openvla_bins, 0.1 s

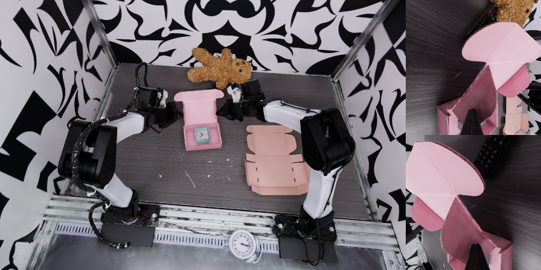R 66 -91 912, -71 5 71, 69 25 68, 0. L -90 -82 896, 61 -10 79, 70 -40 -59, 0. Camera 840, 1 -49 -87

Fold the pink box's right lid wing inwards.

126 128 128 128 128 128 0 130 128 128 128 128 128 0
